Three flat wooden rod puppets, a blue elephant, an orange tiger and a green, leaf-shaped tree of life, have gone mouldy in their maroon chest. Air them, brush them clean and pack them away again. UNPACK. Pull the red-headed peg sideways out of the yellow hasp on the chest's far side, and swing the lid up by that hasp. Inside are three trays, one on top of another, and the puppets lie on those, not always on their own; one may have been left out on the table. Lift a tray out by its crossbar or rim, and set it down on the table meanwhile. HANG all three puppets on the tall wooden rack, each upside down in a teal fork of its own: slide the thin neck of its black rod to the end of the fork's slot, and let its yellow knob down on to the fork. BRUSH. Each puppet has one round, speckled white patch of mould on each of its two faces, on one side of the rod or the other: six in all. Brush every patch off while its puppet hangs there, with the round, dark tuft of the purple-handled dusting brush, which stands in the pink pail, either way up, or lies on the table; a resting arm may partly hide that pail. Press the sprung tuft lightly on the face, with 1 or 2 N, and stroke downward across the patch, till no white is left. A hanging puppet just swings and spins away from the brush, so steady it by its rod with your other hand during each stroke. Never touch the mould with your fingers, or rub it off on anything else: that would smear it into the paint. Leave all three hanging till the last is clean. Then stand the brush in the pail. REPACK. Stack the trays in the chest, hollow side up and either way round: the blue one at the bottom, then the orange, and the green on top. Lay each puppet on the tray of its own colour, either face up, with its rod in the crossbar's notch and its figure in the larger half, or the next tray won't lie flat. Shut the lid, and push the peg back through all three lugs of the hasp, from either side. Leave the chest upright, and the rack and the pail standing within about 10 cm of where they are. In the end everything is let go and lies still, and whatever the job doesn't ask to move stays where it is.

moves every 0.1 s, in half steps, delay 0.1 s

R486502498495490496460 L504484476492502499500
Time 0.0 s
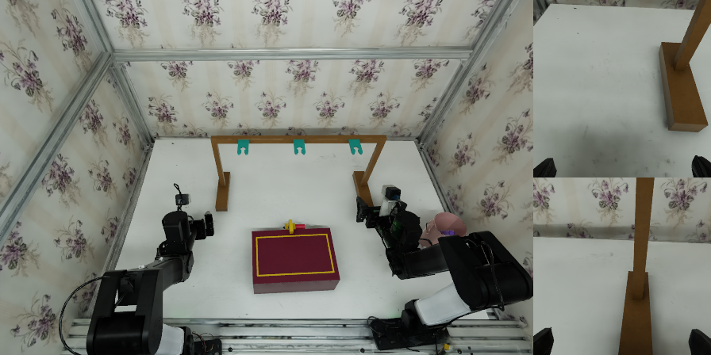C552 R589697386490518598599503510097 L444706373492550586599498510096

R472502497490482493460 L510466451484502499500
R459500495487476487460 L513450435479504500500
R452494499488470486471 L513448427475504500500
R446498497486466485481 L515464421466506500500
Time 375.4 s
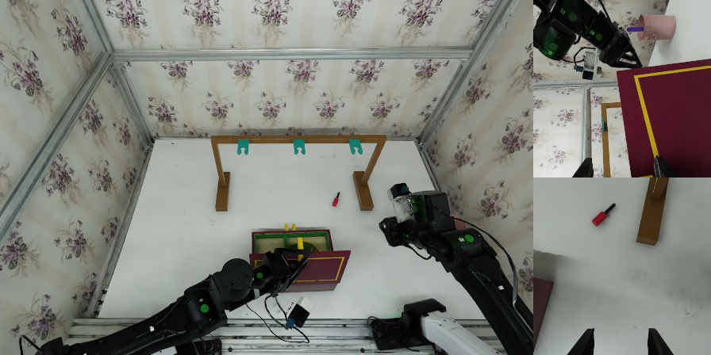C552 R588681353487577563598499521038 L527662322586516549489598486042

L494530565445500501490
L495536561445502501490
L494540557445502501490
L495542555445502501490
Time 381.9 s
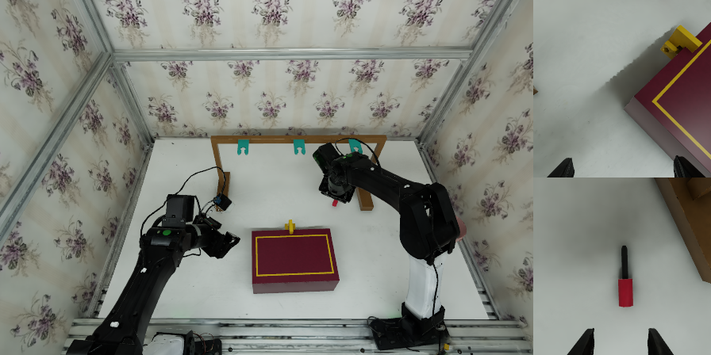C552 R562706393520592533589498454038 L476687347550573546577486438070

R500506500 L442472483508450509500
L440472483507450511500
L440472483507450511500
L438472484508450509500
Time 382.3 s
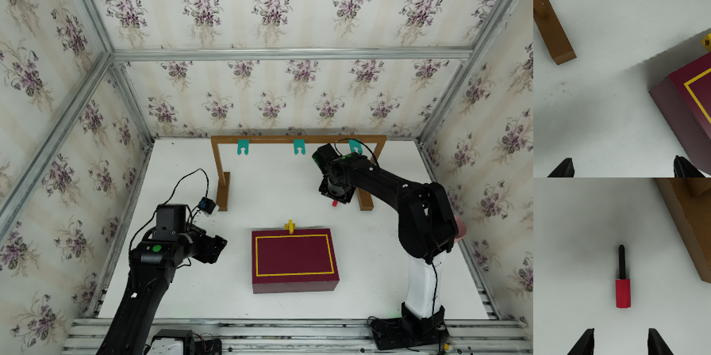C552 R562707393520592532589496454038 L466686343532578554591490460070

L440474485508452509500
L447476487510458507500
L457474490510464507500
L473476498513476504500
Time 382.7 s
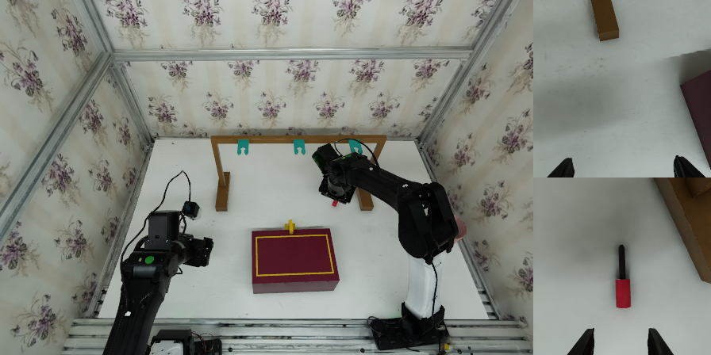C552 R562707393520592532589496454038 L457686339514581557598495483070

L479474501513480504500
L482472503514484502500
L484470503516484503500
L486468506516486503500
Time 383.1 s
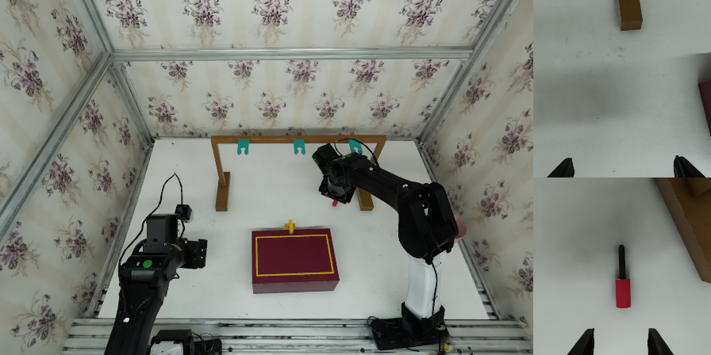C552 R562707393520592532589496454038 L453687337506582556600497494070

L486468506518486504500
L486468506518488504500
L487466508518488504500
L493468510518492502500
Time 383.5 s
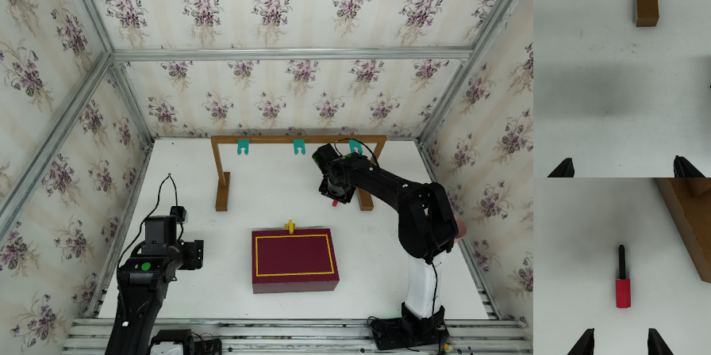C552 R562707393520592532589496454038 L450686335500583556600499501070

L500468513518496502500
L503468516519500500500
L503468516519502500500
L505468516519502500500
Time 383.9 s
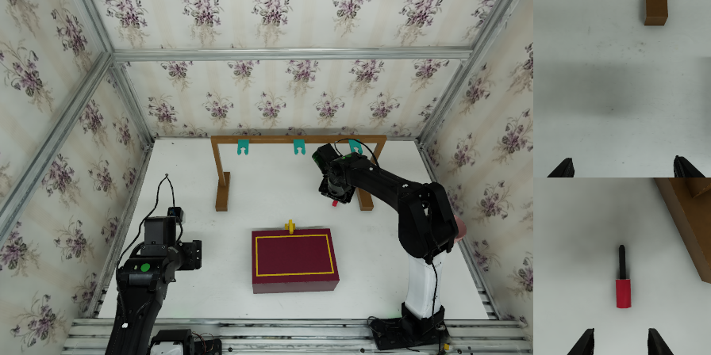C552 R562707393520592532589497454038 L449686335498583556600500504070

L505470516519502500500
L505476516515502500500
L505486512508502501500
L504494508
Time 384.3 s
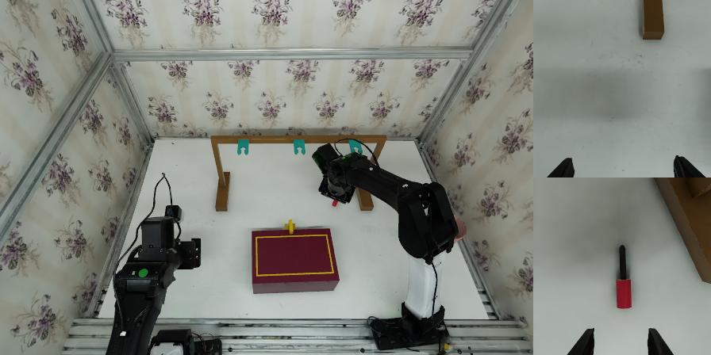C552 R562707393520592533589497454038 L449683336497579561600500505070

L503496503
hold
hold
hold
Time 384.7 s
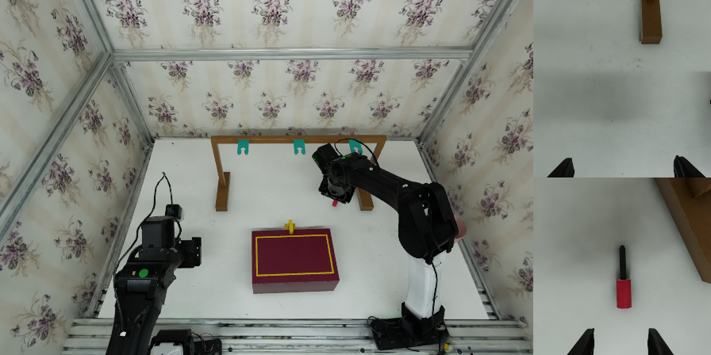C552 R562707393520592533589497454038 L449682337498578562600500504070

hold
R504520506500496500500
R510540509500492500500
R510544507500492500500
R510552503498492499500
R511550510498494499500
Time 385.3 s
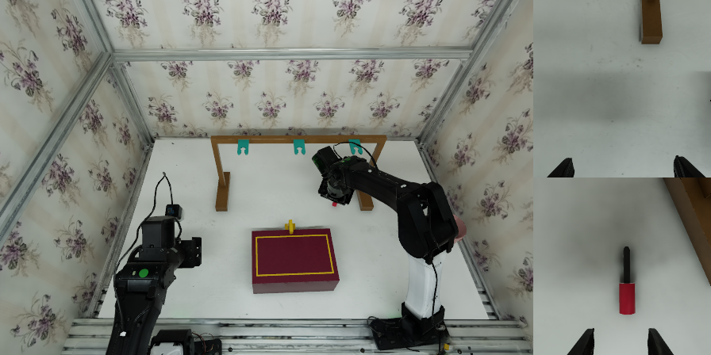C552 R562710394519592535590498457038 L449682337497578562600500504070

R514548509
R515550507
R514546502
R512544502
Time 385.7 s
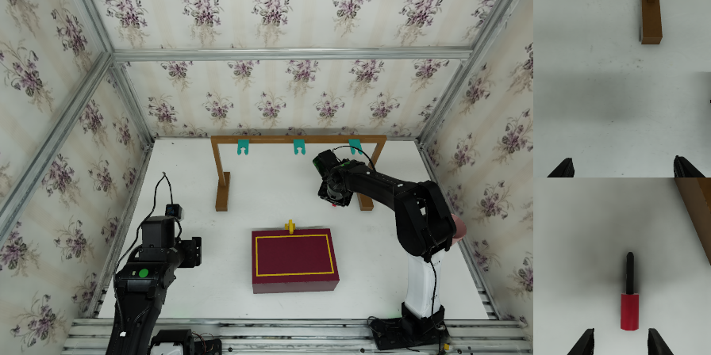C552 R562714396518592536591499458038 L449682337497578563600500504070

R513536500
R513536500494498500500
R515536499494500500500
R515540499494500498500
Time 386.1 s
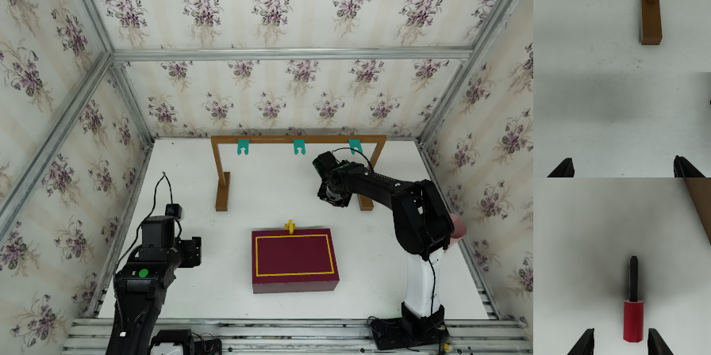C552 R562716397517591537591499459038 L449682337497578563600500504070

R516540495492500498500
R514536494492500498500
R514528494494500498500
R513524494494500498500
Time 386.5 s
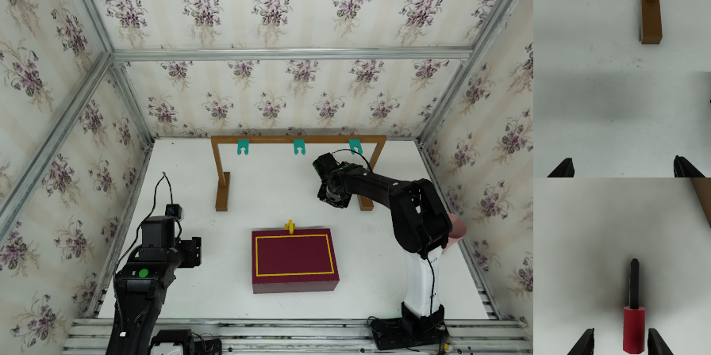C552 R562719397517591536591499459038 L449682337497578562600500504070

R513524492494500498500
R513522492492500498500
R515522492492500498500
R513520494494500498500
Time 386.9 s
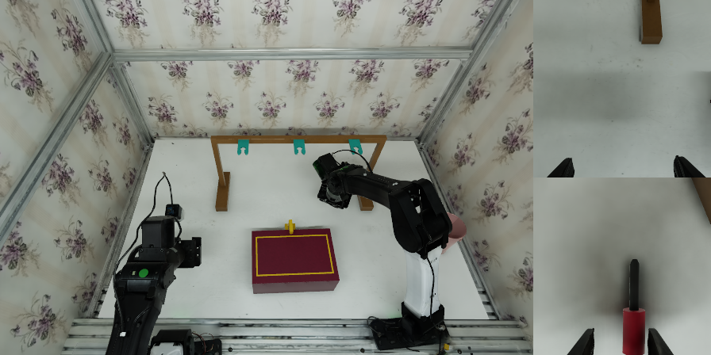C552 R563719397517592536591499458038 L449682337497578562600500504070

R509516492
R503508497
hold
hold
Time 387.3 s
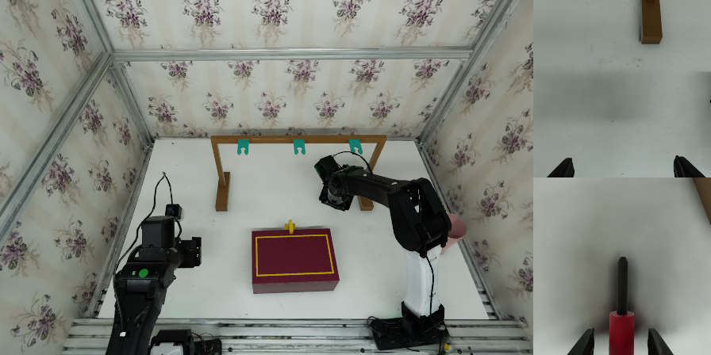C552 R564722396518592534591497459038 L449682337497578562600500504070

hold
hold
R499498502500500500462
R499498502500500500462
R499498502500500500484
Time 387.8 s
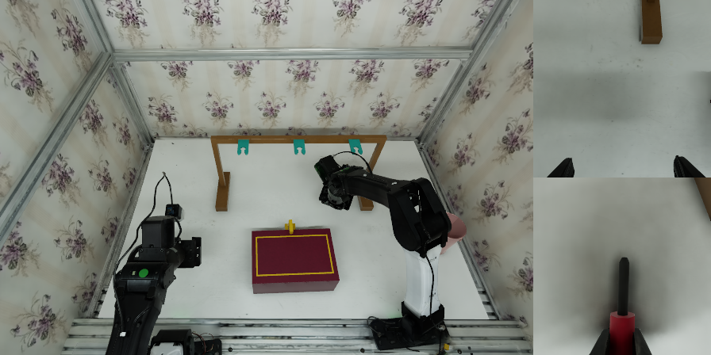C552 R564722396518592534591497459016 L449682337497578562600500504070

R499498502500500500486
R499498502500500500486
R499498502500500500486
R498466499500496500490
R495434496500494500490
R487434487499478502490
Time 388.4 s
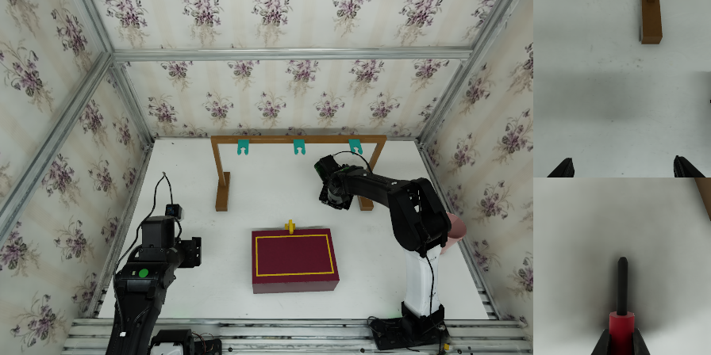C552 R564721396518593533591497459015 L449682337497578562600500504070

R478442478499464504490
R472456468499452504490
R468472462499446504490
R467484464499444504490
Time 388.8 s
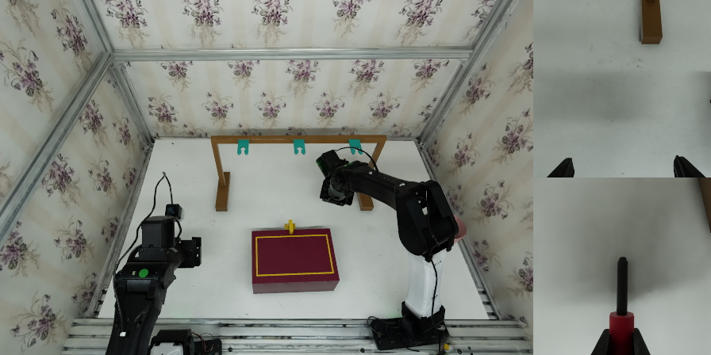C552 R562715394512593534596497473015 L449682337497578562600500504070

R461484471500442506490
R455480475503440509490
R453478476505438512490
R454476475505438512490
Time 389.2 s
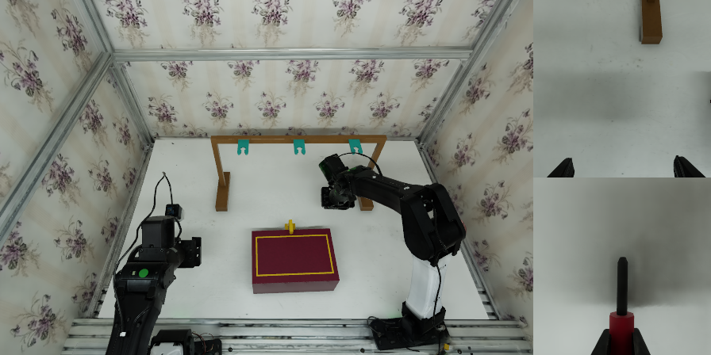C552 R560716390502595531600498499015 L449682337497578562600500504070

R455476475504438514490
R459476472502438513490
R460476468502438513490
R462476467502438513490
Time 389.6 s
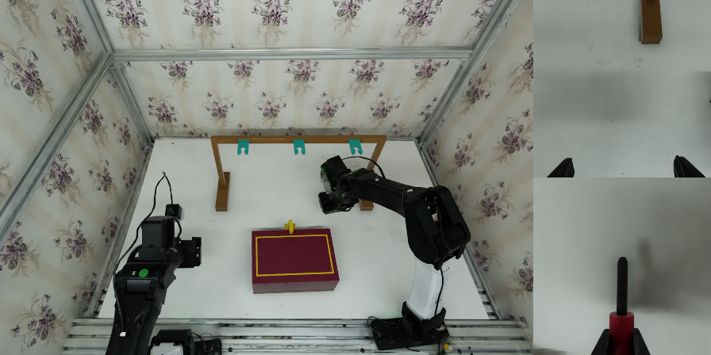C552 R556716387490595528596503527015 L449682337497578562600500504070

R464476463502438513490
R464478461502438513490
R467478458500440513490
R469480459500440513490
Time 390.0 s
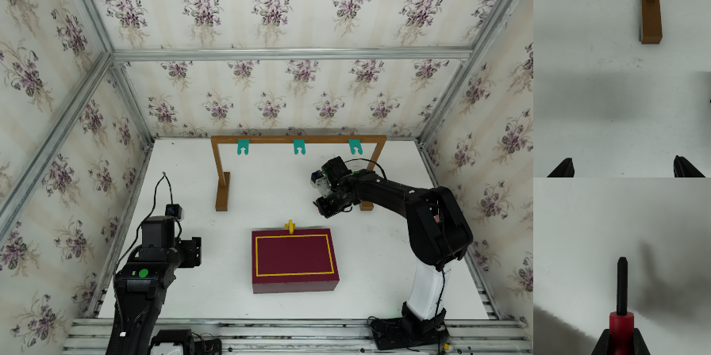C552 R552716383478595522585507553015 L449682337497578562600500504070

R471482459500440513490
R472482462500440515490
R474482464500440515490
R478482465497440516490
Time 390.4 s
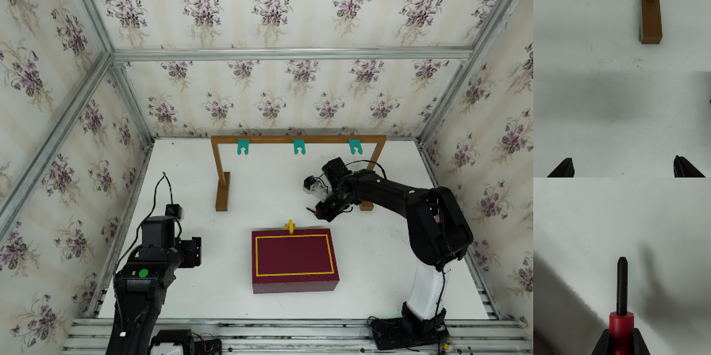C552 R548716379469594514566511574015 L449682337497578562600500504070

R479482468497440516490
R484480465494440517490
R489482456493440517490
R494474448488440519490
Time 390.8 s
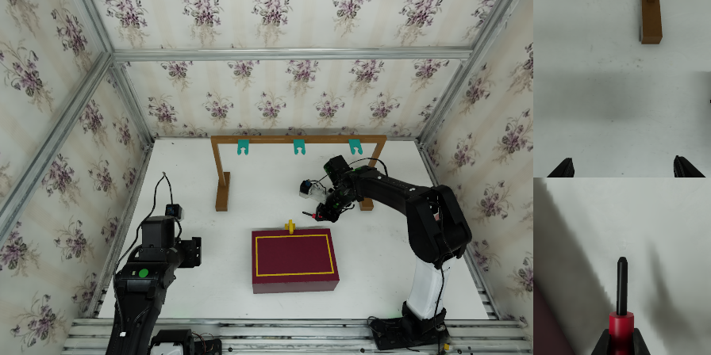C552 R547714377462592504543514589015 L449682337497578562600500504070

R498466441487442521490
R501458433484442524490
R505454426482444524490
R494462435483456520490
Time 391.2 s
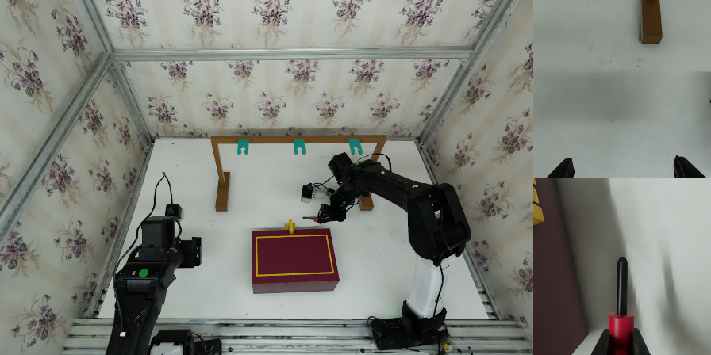C552 R548710373456589490517519597015 L449682337497578562600500504070

R486472447484470516490
R479480455486480512490
R476484463486486510490
R474482469489488509490
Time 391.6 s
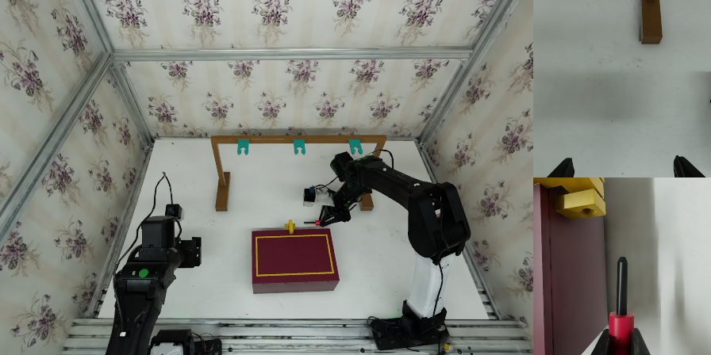C552 R548708369453586480502523597015 L449682337497578562600500504070

R474484469489490509490
R476486469489492507490
R481488473489494507490
R485488476492496506490
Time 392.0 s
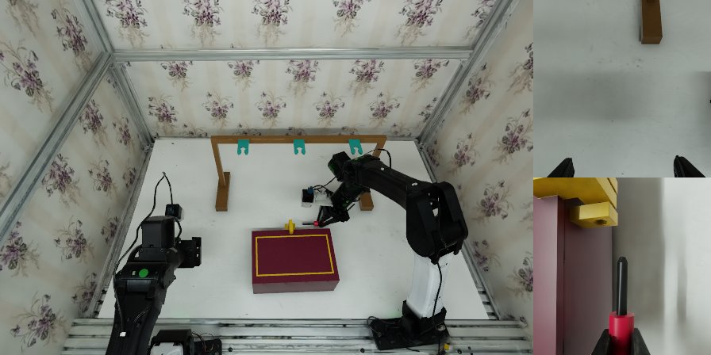C552 R546707367453585478498524597015 L449682337497578562600500504070

R486488477492498506490
R486488477492498506490
R486488477492498506490
R490488480492498506490
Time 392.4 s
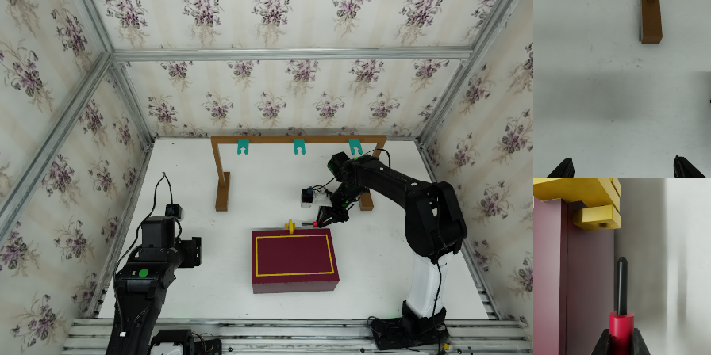C552 R545707367452585477497525597015 L449682337497578562600500504070

R494490486494498504490
R499494491
R499496496
hold
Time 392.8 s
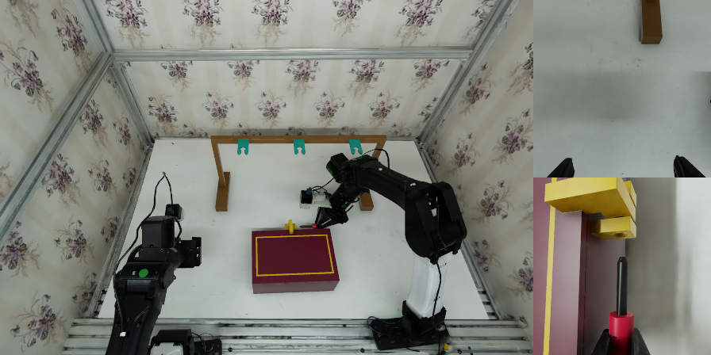C552 R544706365451583473496528596015 L449682337497578562600500504070

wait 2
R496496499
R490496499504500499490
R488496498
R487496500
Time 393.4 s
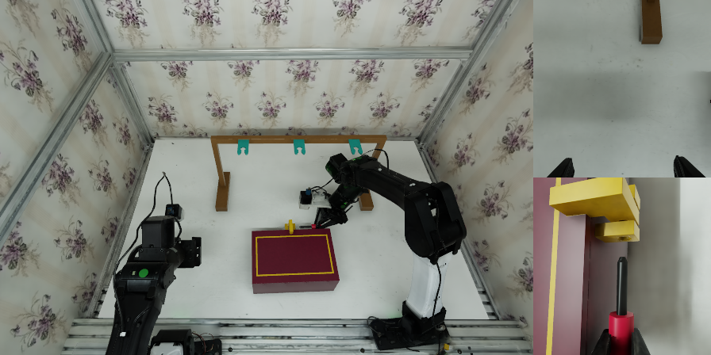C552 R543706364451583473495528596015 L449682337497578562600500504070

R488496505506502500490
R491496508506504500490
R493498508506504500490
R498498508504504499490
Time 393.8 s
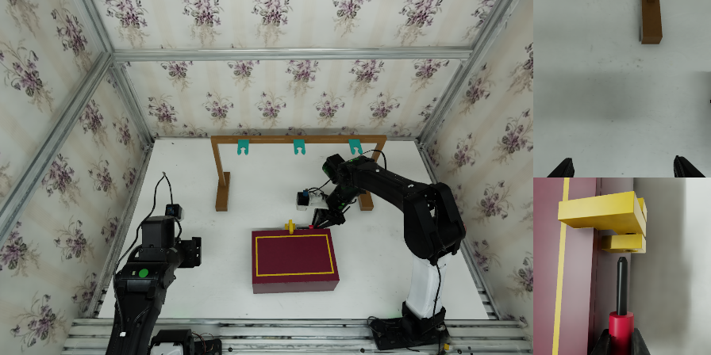C552 R541705363451583473494528596015 L449682337497578562600500504070

R500500506
R500500506
R500500506
R500500506
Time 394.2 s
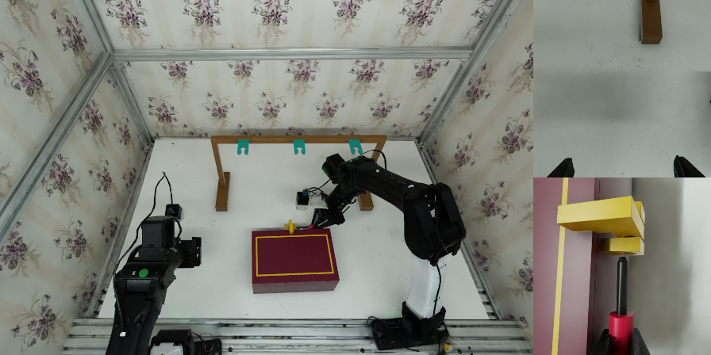C552 R541705364451583474494527596015 L449682337497578562600500504070

R503500505
R503500503
hold
hold
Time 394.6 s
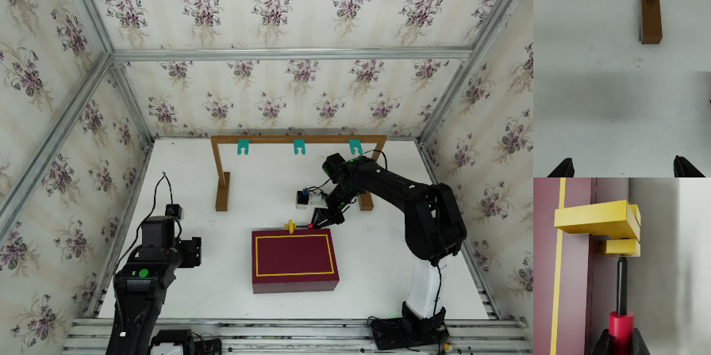C552 R541705364450583475495526596015 L449682337497578562600500504070

hold
hold
hold
hold
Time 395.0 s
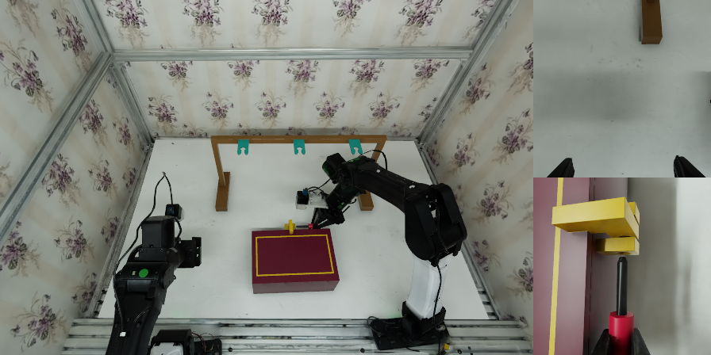C552 R541705364451583475496526596015 L449682337497578562600500504070

R497502501
R496502501
R491502501
R487502502
R483502501
R482500503
R484500503
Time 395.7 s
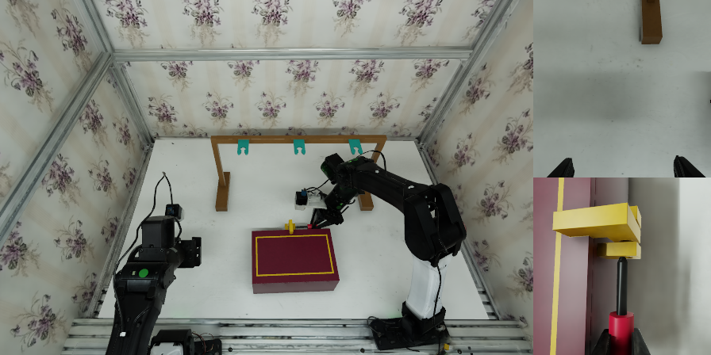C552 R540705364451584475496526596015 L449682337497578562600500504070

R486500504
R486500506
R488498505
R488498505
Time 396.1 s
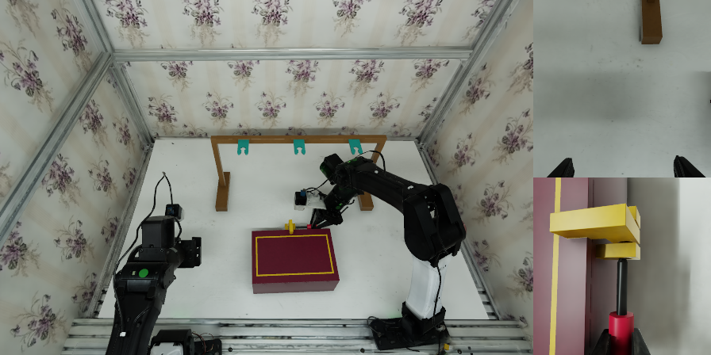C552 R540705364452584476497526597015 L449682337497578562600500504070

R486498504
R488498505
R488500505
R489500503
R491498501
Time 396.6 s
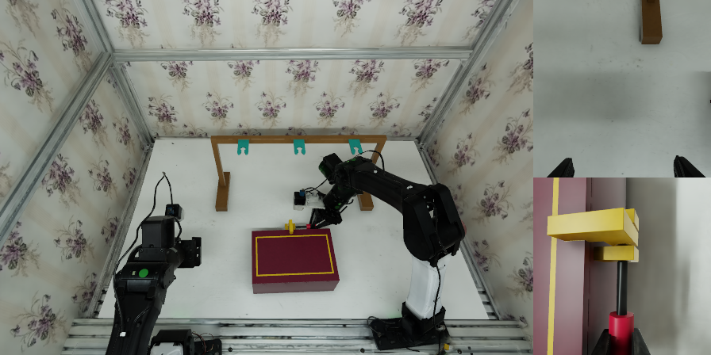C552 R540705364453585476496525597015 L449682337497578562600500504070

R493498502
R496498501
R496496501
R496496501
R496496501
R496496501
hold
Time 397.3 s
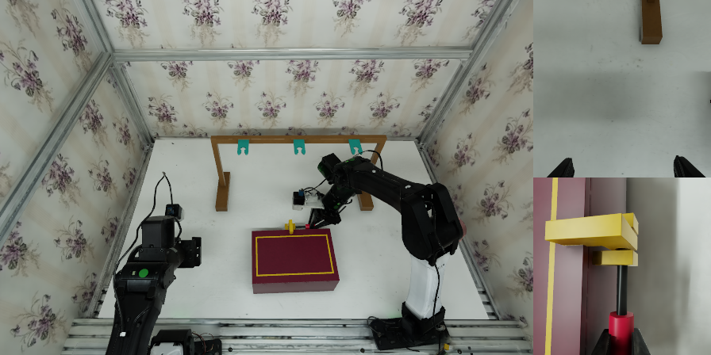C552 R539706364452584475496526596015 L449682337497578562600500504070

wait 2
R496496501502500501509
R491496501
R484496499501498498500
R480498498
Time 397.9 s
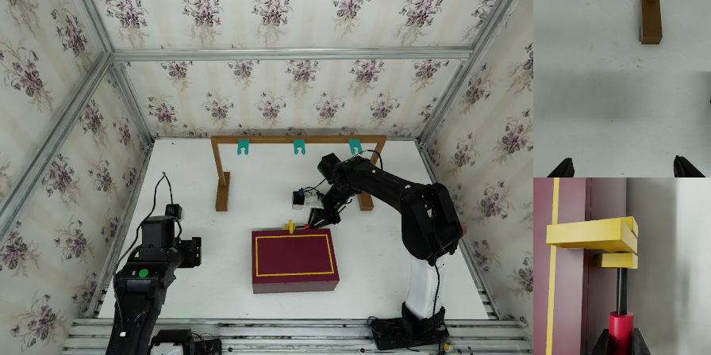C552 R538705364451584475496526596016 L449682337497578562600500504070

R478504497
R479510493
R473508491
R471508491
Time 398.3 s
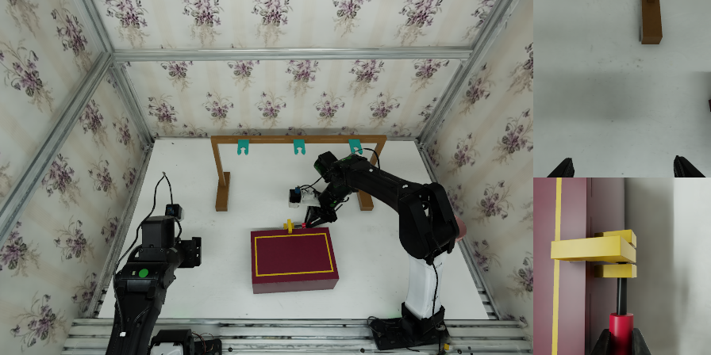C552 R536704365451584475496526596016 L449682337497578562600500504070

R471508491
R472508489
R470508488
R468508488
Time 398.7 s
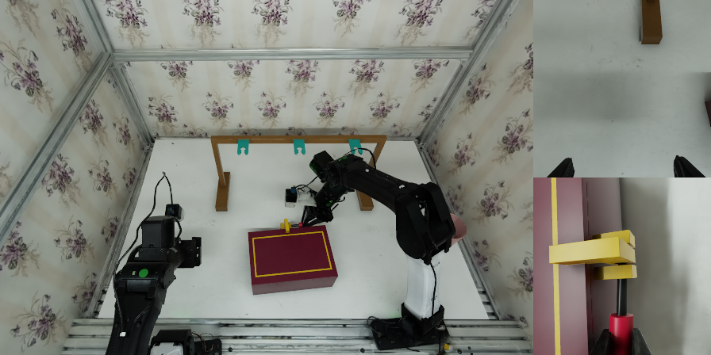C552 R533704365452584476497526597016 L449682337497578562600500504070

R473508487
R480510485
R482510484
R482510484
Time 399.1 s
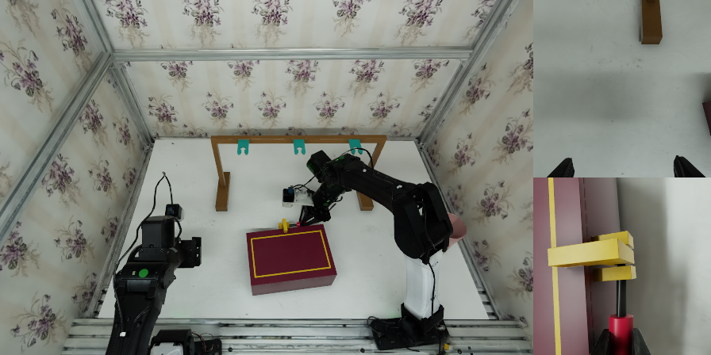C552 R532704366452585476497525597016 L449682337497578562600500504070

R482510484
R482508484
R482510484
R484510484
R484510484498496499514
R482510484498496499509
R490512484
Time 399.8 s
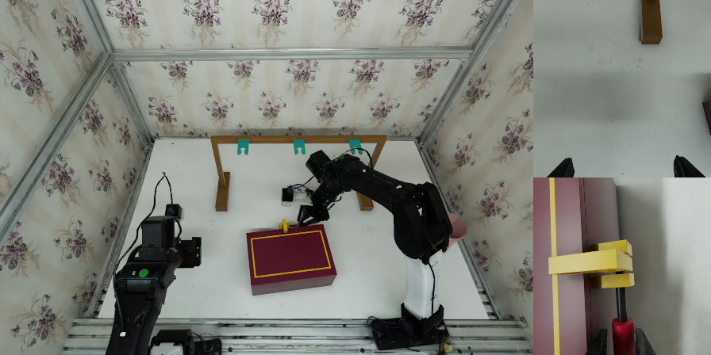C552 R529703366450583477495524597024 L449682337497578562600500504070

R509520484495500488500
R519522487496502486500
R519522487496502486500
R519522487496500486500
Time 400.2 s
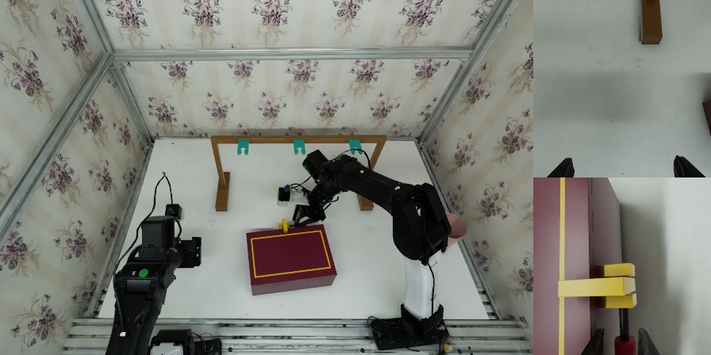C552 R527702366447582477494523597025 L449682337497578562600500504070

R521522492495496488500
R524522497497492491500
R527520500496488494500
R530520505495486496500
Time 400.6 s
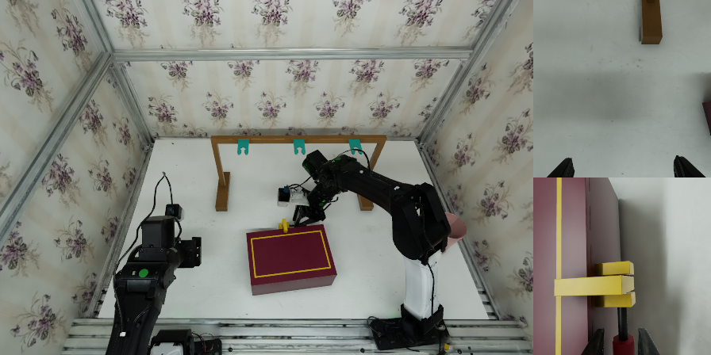C552 R527703366449583477493522597025 L449682337497578562600500504070

R527514502493488496500
R523508499495492496500
R518502497497494497500
R516498497
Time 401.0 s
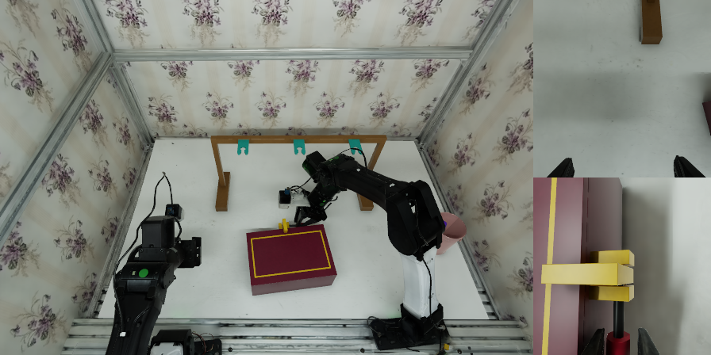C552 R528706366451583473488524596025 L449682337497578562600500504070

R515498499
R515498499
R515500499
R511500499
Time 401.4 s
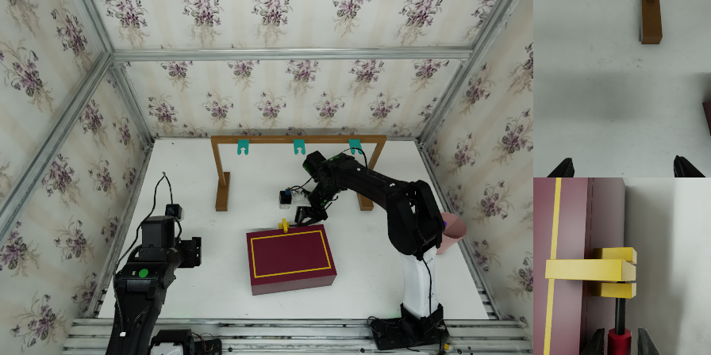C552 R529705366451583473486524596025 L449682337497578562600500504070

R507502498
hold
hold
hold
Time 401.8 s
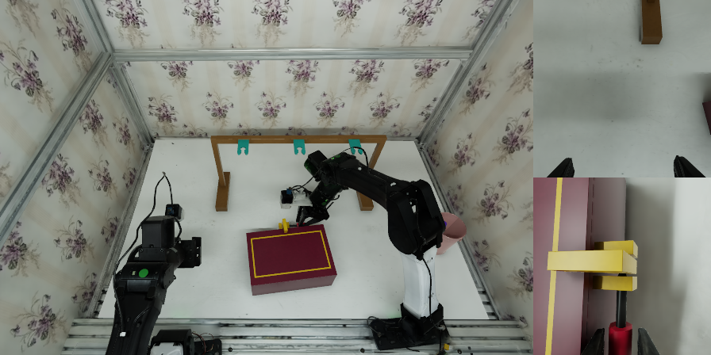C552 R530705366452583472486525596024 L449682337497578562600500504070

R503504499493502502500
R504506499490504505500
R506506500485506508500
R503506499483506513500
R498504499482506515500
R494502498484504516500
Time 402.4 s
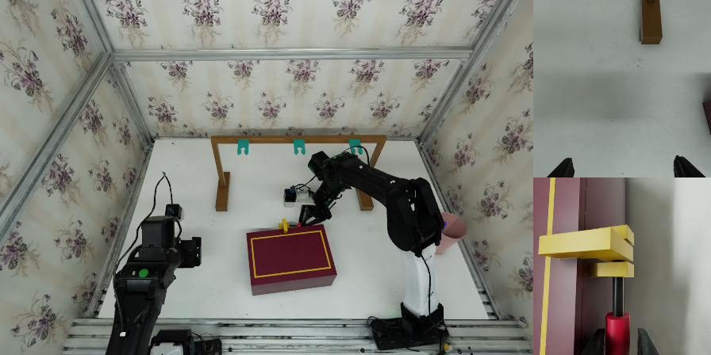C552 R532707367449580468489531594024 L449682337497578562600500504070

R492500498489502513500
R489498496494500511500
R488496498497500510500
R488496498498500508500
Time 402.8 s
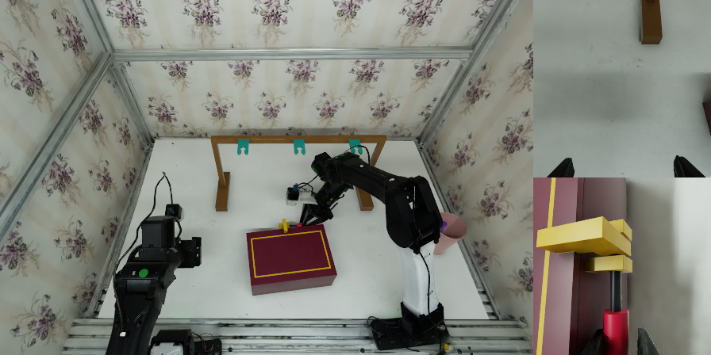C552 R533708367446577465490535593024 L449682337497578562600500504070

R488496498498500508500
R490496499498500506500
R491496501
R493496502
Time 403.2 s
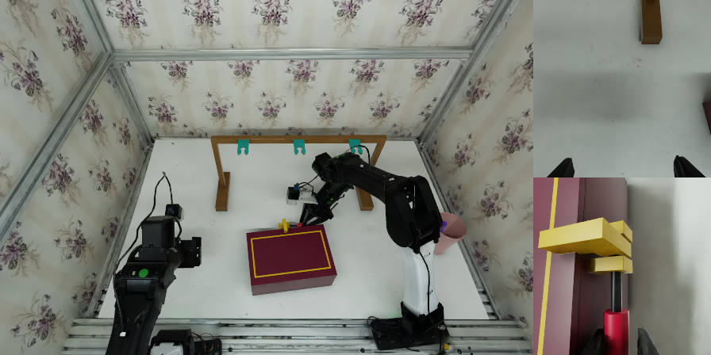C552 R533707367445575464490537593024 L449682337497578562600500504070

R493498502
R493498502
R493498502
R495498503
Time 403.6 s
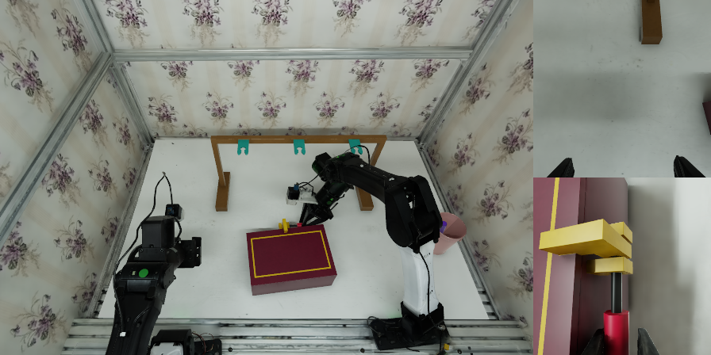C552 R532707366444575464490537592024 L449682337497578562600500504070

R495498503
R495498503
R497498503502500501495
R497498501502500501495
